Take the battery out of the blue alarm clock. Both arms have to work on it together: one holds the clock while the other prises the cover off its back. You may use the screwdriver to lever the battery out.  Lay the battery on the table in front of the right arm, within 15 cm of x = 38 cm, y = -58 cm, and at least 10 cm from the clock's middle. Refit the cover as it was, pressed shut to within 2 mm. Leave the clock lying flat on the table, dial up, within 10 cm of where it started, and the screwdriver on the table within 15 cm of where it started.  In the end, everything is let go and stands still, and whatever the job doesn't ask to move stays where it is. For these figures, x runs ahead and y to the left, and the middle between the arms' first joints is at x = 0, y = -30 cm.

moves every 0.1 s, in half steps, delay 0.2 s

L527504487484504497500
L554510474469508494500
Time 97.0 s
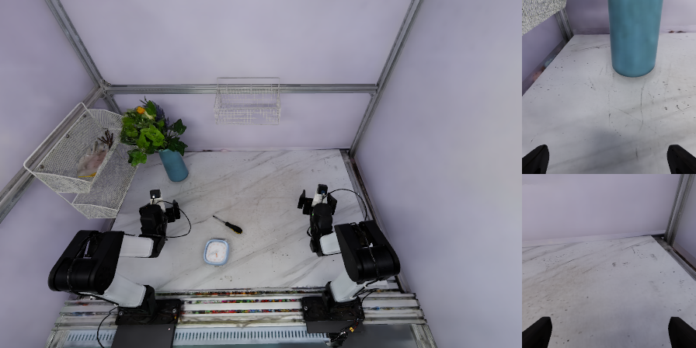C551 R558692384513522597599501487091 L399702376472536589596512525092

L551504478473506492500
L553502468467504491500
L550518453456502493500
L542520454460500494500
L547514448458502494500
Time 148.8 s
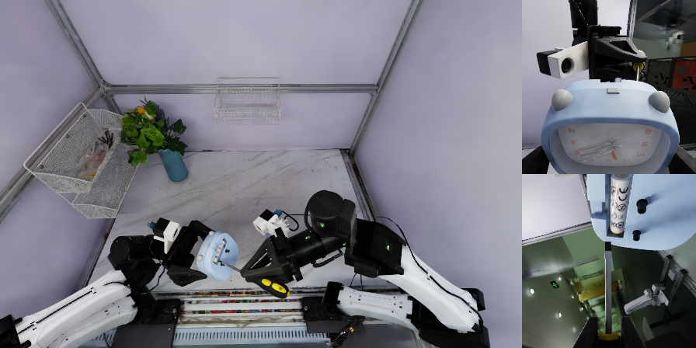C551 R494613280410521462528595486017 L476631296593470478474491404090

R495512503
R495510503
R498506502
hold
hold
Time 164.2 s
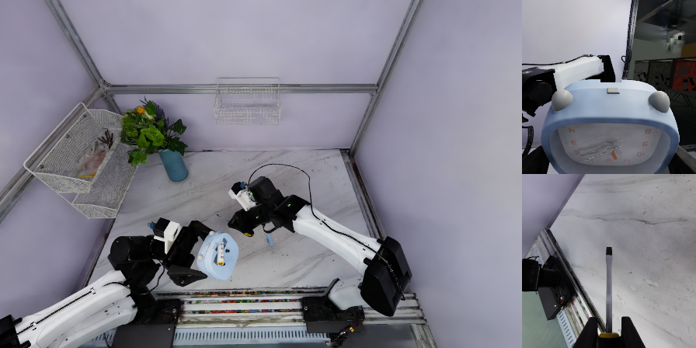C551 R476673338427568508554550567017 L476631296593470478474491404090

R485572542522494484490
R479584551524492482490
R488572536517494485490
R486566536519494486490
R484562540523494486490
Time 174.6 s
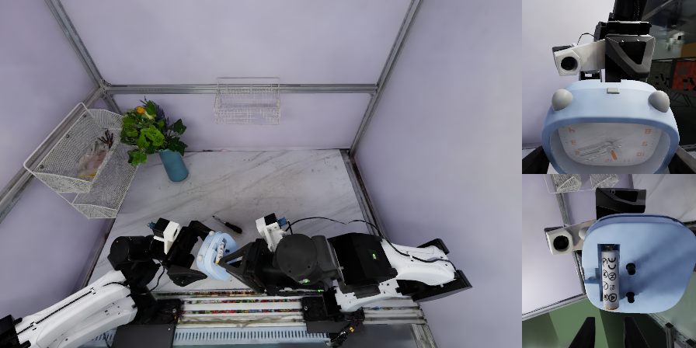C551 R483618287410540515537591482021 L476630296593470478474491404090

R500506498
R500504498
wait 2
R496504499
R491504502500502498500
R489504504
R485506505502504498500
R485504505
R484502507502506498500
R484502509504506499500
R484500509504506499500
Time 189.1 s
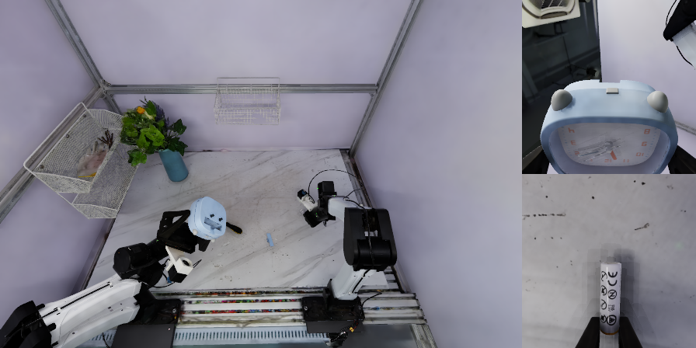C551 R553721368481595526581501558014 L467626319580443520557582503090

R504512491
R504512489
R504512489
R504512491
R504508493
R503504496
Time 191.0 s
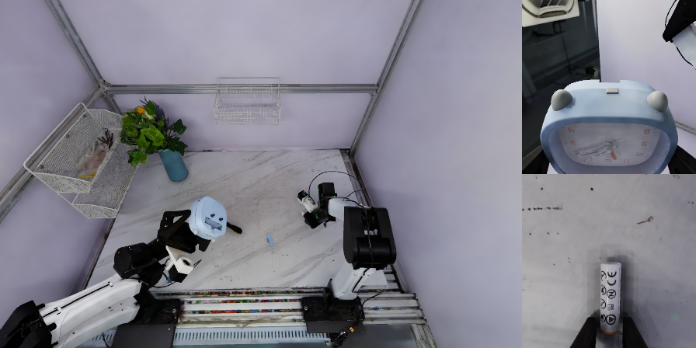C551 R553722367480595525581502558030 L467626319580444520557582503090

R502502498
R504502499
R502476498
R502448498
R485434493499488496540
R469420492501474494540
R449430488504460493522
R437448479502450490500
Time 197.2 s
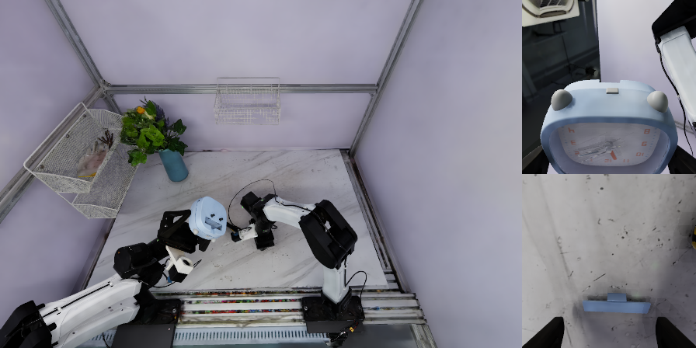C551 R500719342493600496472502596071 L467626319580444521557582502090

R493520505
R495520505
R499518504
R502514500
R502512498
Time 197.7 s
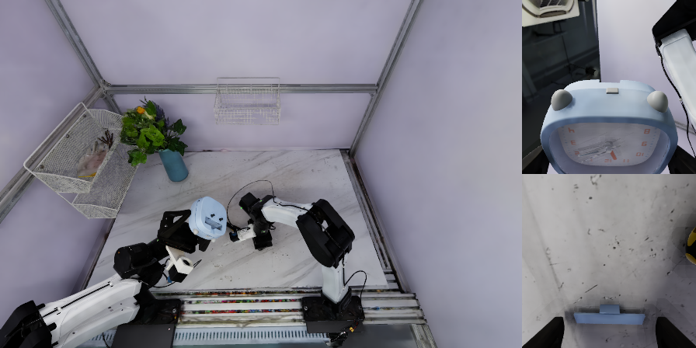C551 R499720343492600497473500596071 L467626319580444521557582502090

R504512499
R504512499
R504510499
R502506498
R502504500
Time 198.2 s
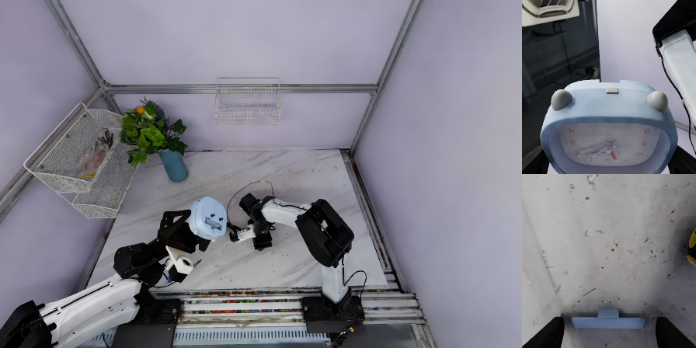C551 R499721343491600497474500596071 L467626319580444521557582502090

hold
hold
hold
R502500500500500500495
R502500500500500500495
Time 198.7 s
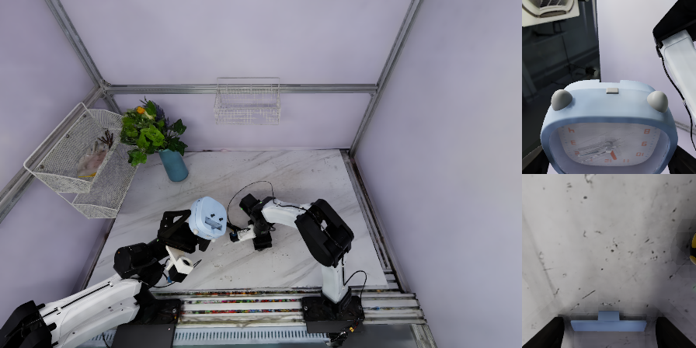C551 R499722343491600498474500597071 L467626319580444521557582502090

R502500500500500500493
R502500500500500500493
R500498500500500500493
R500498500500500500493
R500498502500500500493
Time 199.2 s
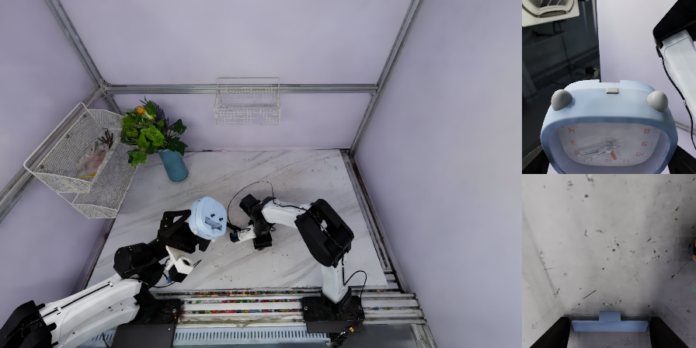C551 R499722343491600497474500597060 L467626319580444521557582502090

R500498502500500500493
R500498502500500500493
R500498502500500500495
R500498502500500500495
R500498500500500500506
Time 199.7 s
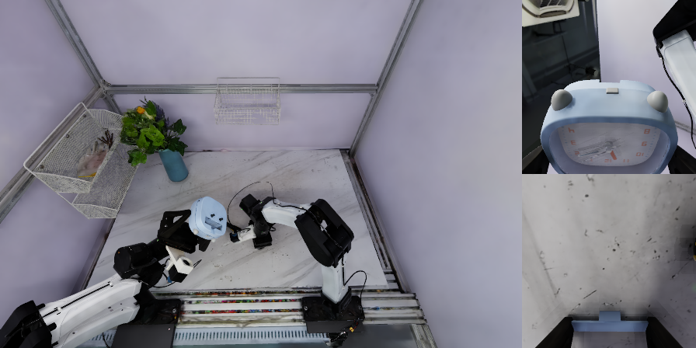C551 R499722343491600497474500597056 L467626319580444521557582502090

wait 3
R500476500
R500454500
R498428502502496502500
R498410502505492505500
R501386496512480513500
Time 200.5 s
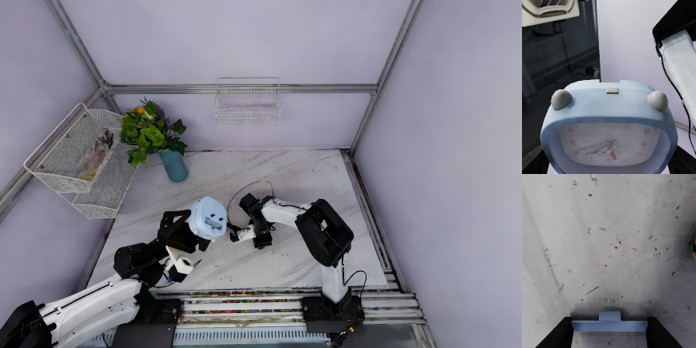C551 R499719343493600496474502597056 L467626319580444521557582502090

R502370490518468520500
R505366485522460523500
R502366480523456525500
R500372478523454525500
R499376477521452525500
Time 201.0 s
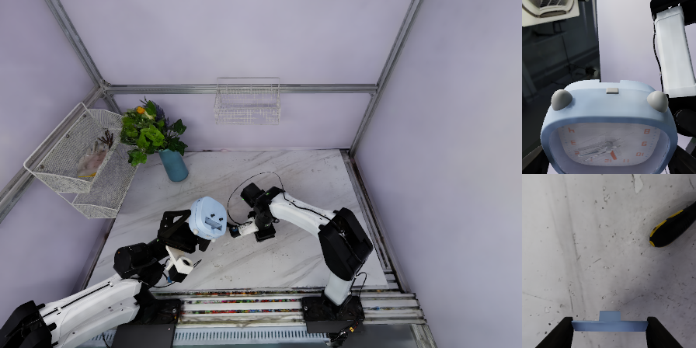C551 R499698342483598505459488591056 L467626319580444521557582502090

R497374475523452525500
R497374475525452528500
R496372469525454528500
R495370464527454528500
R490368459529456528500
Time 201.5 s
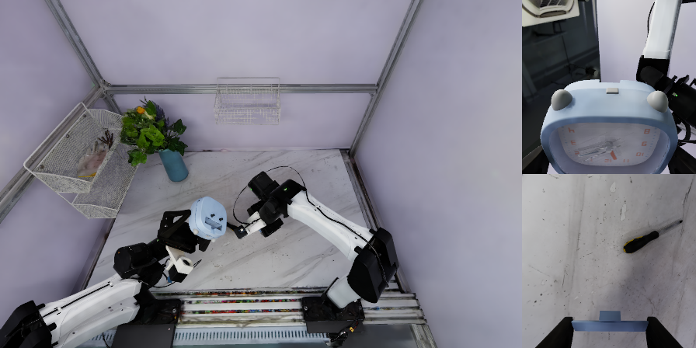C551 R499676339467594513440469574056 L467626319580444521557582502090

R489370453529456528500
R485370446531456527500
R479368441531456527500
R477370434533456527500
R477372434535460528500
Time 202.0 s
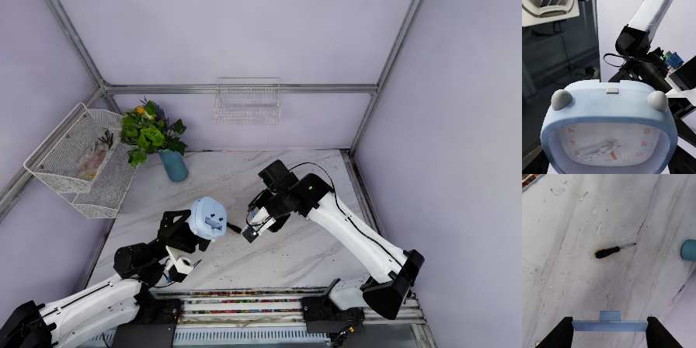C551 R497652333450584520431447550056 L467626319580444521557582502090

R474374429535460528500
R472372429537462528500
R469372430537466528500
R471374433539468528500
R470402447532476523500
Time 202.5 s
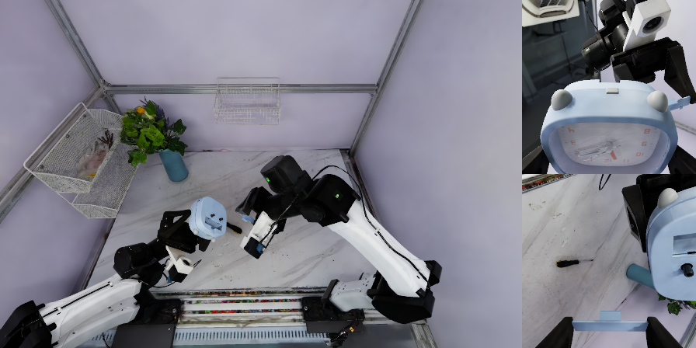C551 R490628320432570521432429518056 L467626319580444521557582502090

R470434465525484517500
R475468485516494511500
R472488498513498509500
R471490504510500510500
R468494506508502510500
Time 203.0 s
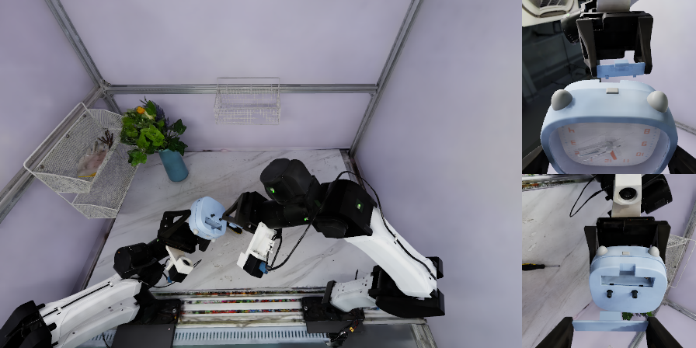C551 R485618312424562520437423500056 L467626319580444521557582502090

R474490505506502511500
R474488505506502511500
R475488503504502511500
R473490501504500511500
R471492502504500511500
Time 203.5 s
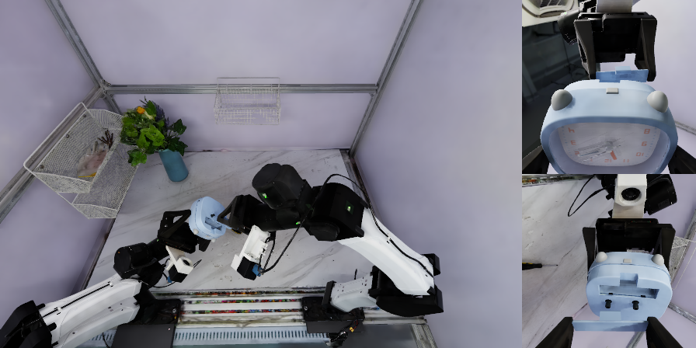C551 R482620312425562521436423499056 L467626319580444521557582502090

R471494502504502511500
R475490503504502511500
R481484502502502513500
R485482505502502513500
R487482503502502511500
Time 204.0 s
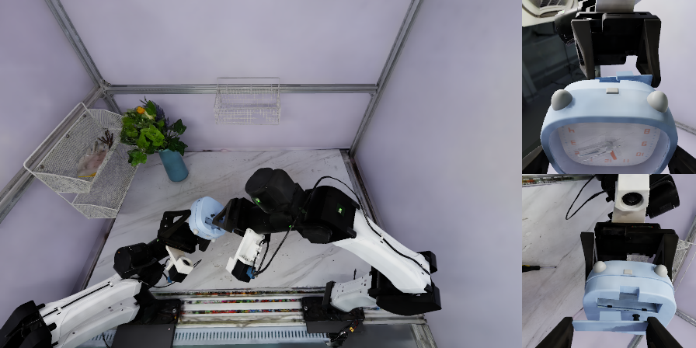C551 R480621312425562521436423498056 L467626319580444521557582502090

R487484503502502511500
R489482504502502511500
R489484502502500509500
R494488501503500507500
R498492500
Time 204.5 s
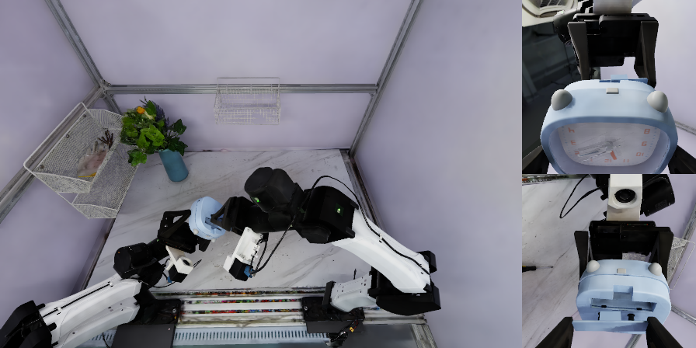C551 R479620312423560522438421499056 L467626319580444521557582502090

R500496498
R503496496
R505496497
R504496499
R504498499
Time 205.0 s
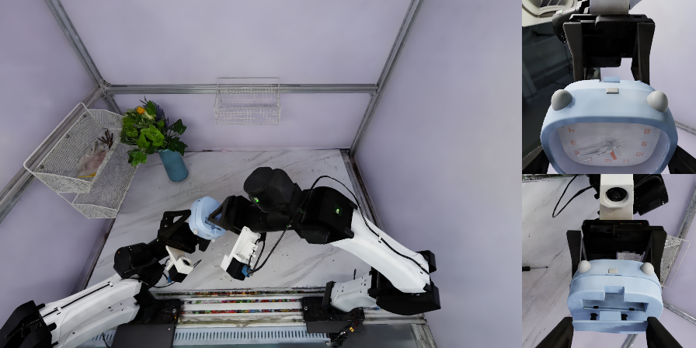C551 R478620312422559523439420498056 L467626319580444521557582502090

R504498499
R504498499
hold
hold
hold
hold
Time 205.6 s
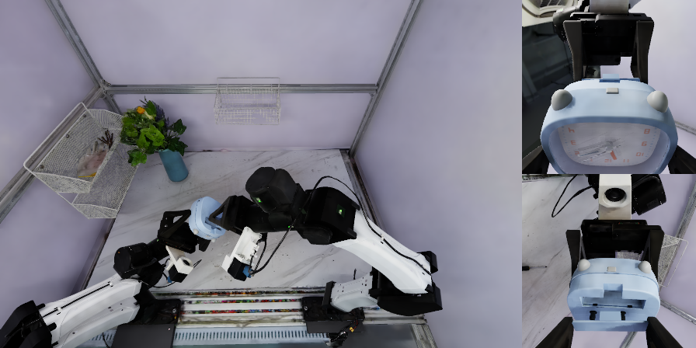C551 R478619312422558523440420498056 L467626319580444521557582502090

R496504501
R492504500498498500500
R487506502
R483506503
R481508502496496499500
R477510501
R478512500496494499500
R478508500496494501500
R482508498496496501500
R484508501
R485508501
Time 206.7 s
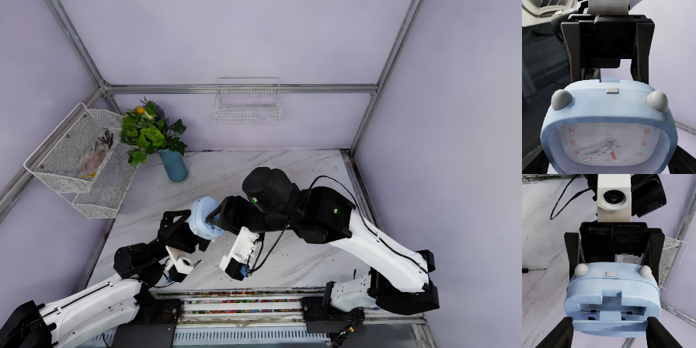C551 R476620312421558521440420498056 L467626319580444521557582502090

R485506501
R485506501
R485506501
R490506500
R494502499
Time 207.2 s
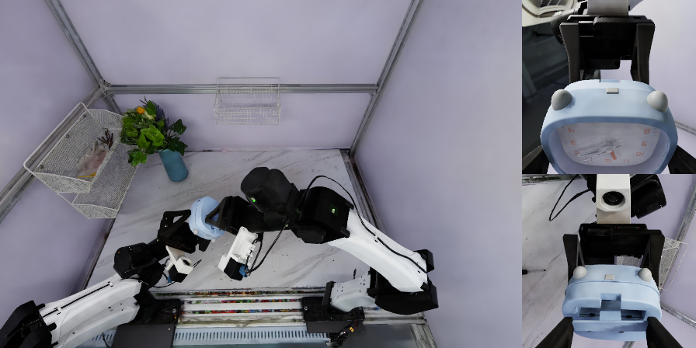C551 R475621312422558521440420498056 L467626319580444520557582502090

hold
hold
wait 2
R498500498500498500517
R498500498500498500517
R500500500500498500511
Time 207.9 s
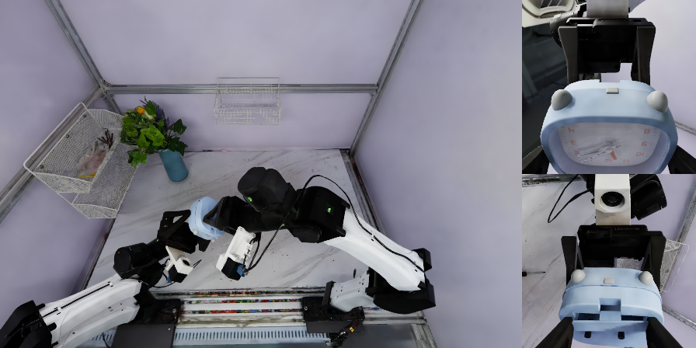C551 R475621312421558520440420498061 L467626319580443520557582503090

hold
hold
hold
hold
hold
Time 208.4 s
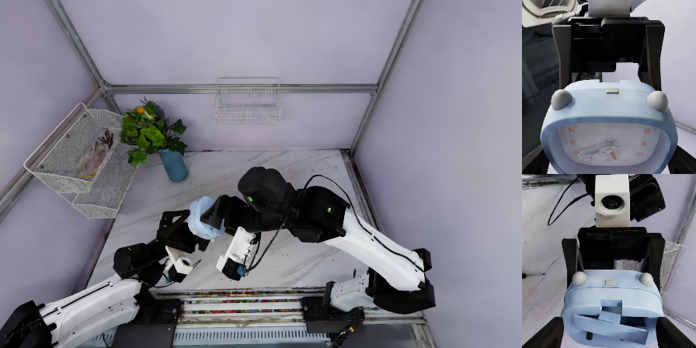C551 R474621311421558519440420498072 L467626319580443520557582503090

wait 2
R504498501502502498500
R508496502
R511494504504504501500
R515492507504506501500
R521488506506508501500 L497496495
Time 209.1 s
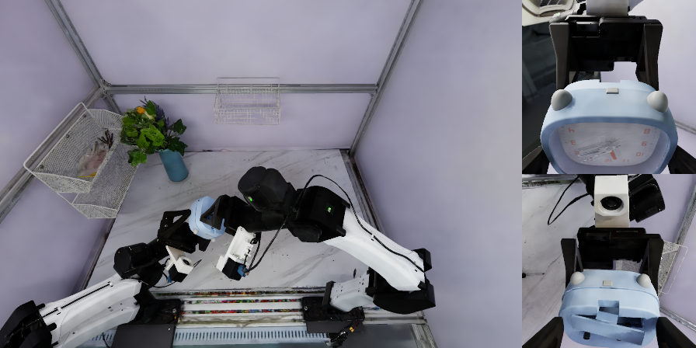C551 R474621312421558519440420497072 L468627320580445521556583502090

R525484509508512502500 L497494495
R531480510510514502500 L497494495
R536476514512514502500 L497494495
R534478511509512504500 L497494495
R531480506507510504500 L497494495
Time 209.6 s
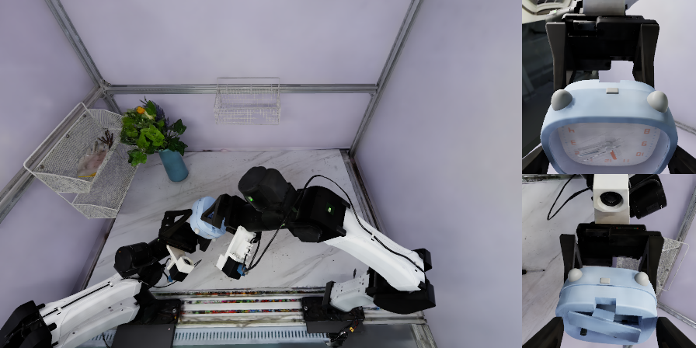C551 R475620313422558522440420497072 L468627320581445521556583501090

R525486505506508501500 L497494495
R522490504504508501500 L498496498
R519492506504508499500
R520492504504508499500
R520492504502506500500
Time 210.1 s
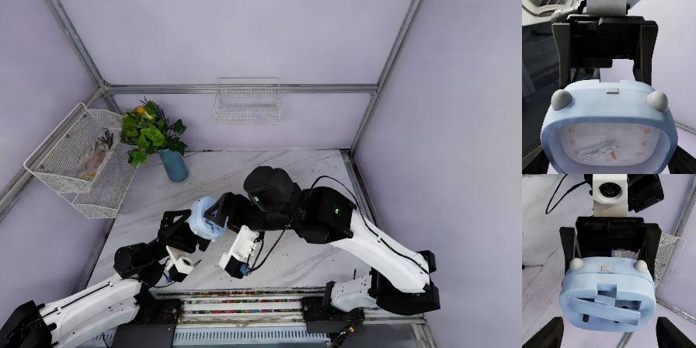C551 R477619313421557524441419497072 L467626319580444521557582502090

R516492501
R508494500
hold
hold
R496504501
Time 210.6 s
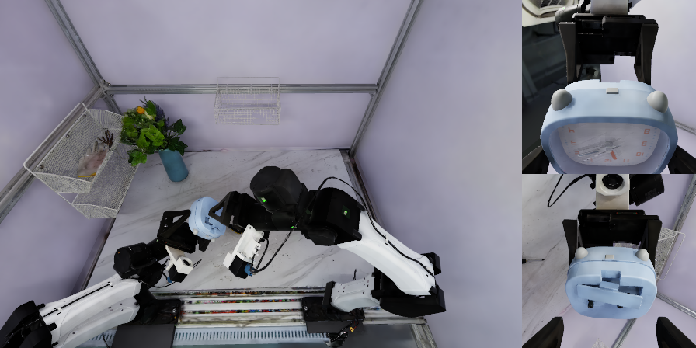C551 R480617314422556527441419497072 L467626319580444521557582502090

hold
R496502501
R496502501
R496502499
hold
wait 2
